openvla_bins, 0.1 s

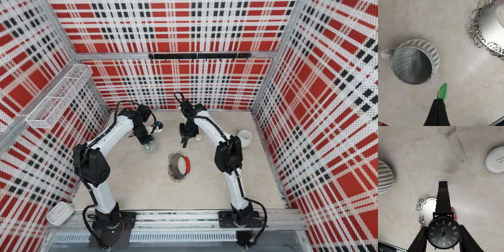R -18 61 896, -24 54 81, 97 7 24, 40. L -232 89 868, 8 55 83, 59 65 -49, 1. Camera 875, -1 -64 -77

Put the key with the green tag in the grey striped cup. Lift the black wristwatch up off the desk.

126 132 119 123 133 139 92 127 120 129 128 125 123 0
